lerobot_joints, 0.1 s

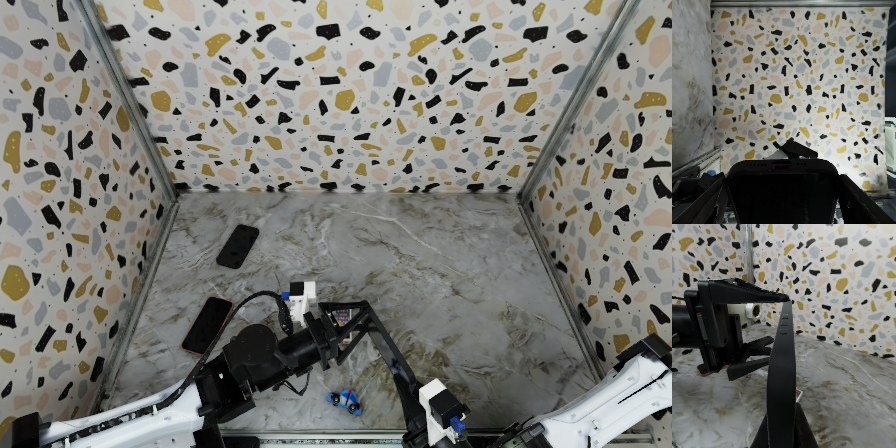R joints 117 58 40 -15 87 30, 57 -53 288, 88 48 -1, 48 -88 6, 11. L joints -61 47 28 21 1 -91, 151 11 305, 46 -89 4, -2 4 100, 74. Camera -138 62 889, 65 -1 -76, 0 -100 1
{"right_j1.pos": 117.2, "right_j2.pos": 57.6, "right_j3.pos": 40.4, "right_j4.pos": -15.4, "right_j5.pos": 87.3, "right_j6.pos": 29.9, "right_grip.pos": 12, "left_j1.pos": -61.0, "left_j2.pos": 47.4, "left_j3.pos": 27.8, "left_j4.pos": 21.5, "left_j5.pos": 1.4, "left_j6.pos": -90.8, "left_grip.pos": 80}

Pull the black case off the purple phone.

{"right_j1.pos": 116.8, "right_j2.pos": 57.3, "right_j3.pos": 40.3, "right_j4.pos": -15.8, "right_j5.pos": 88.1, "right_j6.pos": 29.0, "right_grip.pos": 0, "left_j1.pos": -61.5, "left_j2.pos": 45.7, "left_j3.pos": 26.4, "left_j4.pos": 22.0, "left_j5.pos": -0.1, "left_j6.pos": -90.3, "left_grip.pos": 36}
